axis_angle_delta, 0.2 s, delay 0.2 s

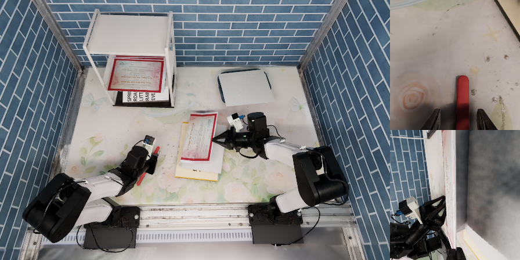R 277 -89 105, 20 88 -43, -5 -43 -90, 0. L 250 174 24, 68 -27 -68, -39 -92 -2, 37. Camera -123 17 963, 46 -3 -89, -2 -100 2

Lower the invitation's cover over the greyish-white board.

right position: 0.0 -0.3 -1.0; rotation: 0.99 0.09 -0.06 2.1; gripper: 0.0
left position: 0.4 -0.7 1.2; rotation: -0.54 -0.73 -0.42 4.5; gripper: 3.8
